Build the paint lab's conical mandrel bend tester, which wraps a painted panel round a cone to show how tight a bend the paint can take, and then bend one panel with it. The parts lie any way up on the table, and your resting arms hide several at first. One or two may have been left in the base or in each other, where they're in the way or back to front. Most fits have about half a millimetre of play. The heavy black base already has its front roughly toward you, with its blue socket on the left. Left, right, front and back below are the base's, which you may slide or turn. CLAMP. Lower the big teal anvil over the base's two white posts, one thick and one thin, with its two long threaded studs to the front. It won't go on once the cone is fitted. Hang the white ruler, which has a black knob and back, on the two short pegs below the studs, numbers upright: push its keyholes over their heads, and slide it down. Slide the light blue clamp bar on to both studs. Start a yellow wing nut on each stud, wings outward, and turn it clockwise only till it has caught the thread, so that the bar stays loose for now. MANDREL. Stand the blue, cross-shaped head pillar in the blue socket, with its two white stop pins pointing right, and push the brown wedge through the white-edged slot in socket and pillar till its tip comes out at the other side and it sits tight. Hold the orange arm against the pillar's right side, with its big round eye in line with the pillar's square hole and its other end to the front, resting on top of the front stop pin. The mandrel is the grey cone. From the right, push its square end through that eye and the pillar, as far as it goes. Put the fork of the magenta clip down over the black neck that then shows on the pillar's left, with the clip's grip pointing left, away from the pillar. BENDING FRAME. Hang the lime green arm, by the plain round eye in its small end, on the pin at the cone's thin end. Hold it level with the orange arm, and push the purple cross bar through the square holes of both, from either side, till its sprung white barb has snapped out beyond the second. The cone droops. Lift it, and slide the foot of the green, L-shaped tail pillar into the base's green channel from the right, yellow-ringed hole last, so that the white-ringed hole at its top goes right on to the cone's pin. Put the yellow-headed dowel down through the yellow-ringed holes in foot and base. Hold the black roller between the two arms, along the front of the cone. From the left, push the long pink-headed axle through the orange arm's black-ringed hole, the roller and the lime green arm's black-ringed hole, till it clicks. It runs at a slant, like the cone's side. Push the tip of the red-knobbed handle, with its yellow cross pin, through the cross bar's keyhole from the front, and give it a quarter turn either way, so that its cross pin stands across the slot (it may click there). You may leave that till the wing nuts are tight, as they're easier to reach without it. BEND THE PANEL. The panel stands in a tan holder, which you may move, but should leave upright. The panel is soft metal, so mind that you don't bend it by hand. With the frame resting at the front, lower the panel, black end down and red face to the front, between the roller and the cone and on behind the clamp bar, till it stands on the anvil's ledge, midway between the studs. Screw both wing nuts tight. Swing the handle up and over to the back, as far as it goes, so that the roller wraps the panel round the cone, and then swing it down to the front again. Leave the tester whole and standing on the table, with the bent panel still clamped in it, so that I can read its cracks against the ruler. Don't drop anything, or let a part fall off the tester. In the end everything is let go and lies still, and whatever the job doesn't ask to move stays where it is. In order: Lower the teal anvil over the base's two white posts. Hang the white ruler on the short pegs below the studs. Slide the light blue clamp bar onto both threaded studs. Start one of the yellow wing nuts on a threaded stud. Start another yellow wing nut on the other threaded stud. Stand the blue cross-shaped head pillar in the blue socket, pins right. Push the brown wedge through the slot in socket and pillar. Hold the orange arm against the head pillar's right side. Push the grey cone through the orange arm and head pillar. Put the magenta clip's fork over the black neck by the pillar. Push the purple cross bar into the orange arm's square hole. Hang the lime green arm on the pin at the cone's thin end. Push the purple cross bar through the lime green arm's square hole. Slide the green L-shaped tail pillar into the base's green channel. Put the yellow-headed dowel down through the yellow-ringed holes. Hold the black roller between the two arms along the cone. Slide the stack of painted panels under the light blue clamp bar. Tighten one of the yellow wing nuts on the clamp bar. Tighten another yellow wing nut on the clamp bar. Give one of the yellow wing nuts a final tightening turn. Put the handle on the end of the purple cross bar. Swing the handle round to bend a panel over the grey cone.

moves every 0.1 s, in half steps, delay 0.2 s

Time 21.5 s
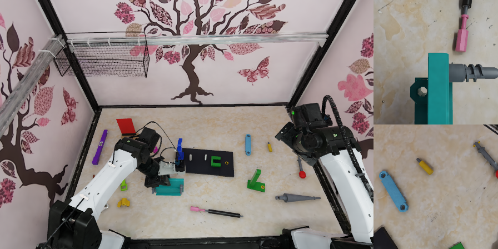C551 R593653354526583549567521429090 L484683334548588496502495400010

R449522549525512508500 L551482566510492499491
R433526553527510509500 L567480578513494498491
R453520542522510506500 L553484567513494498491
R451520538521510508500 L551486566514494497491
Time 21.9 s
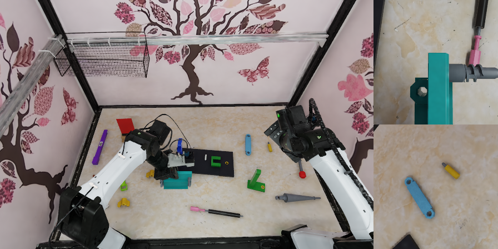C551 R585656360524578558564532430090 L492681340548588497504494400010

R444522534524508510500 L554488566511496497491
R425530531525506513500 L567488574512498496491
R444524527520506510500 L554490561512498496491
R445522521518506509500 L548494560511498497491
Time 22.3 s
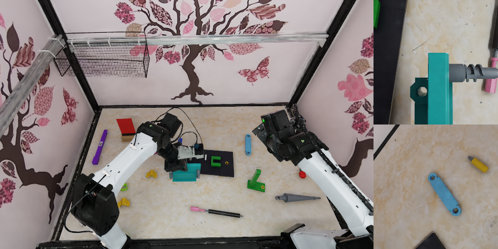C551 R575659365520573565562542434090 L501679348549587498505495400010

R441526513517502510500 L549492562511500497491
R426538506515498509500 L560492574514502497491
R442534507512500507500 L547496561511502497491
R441530504514502508500 L529498564510500499491
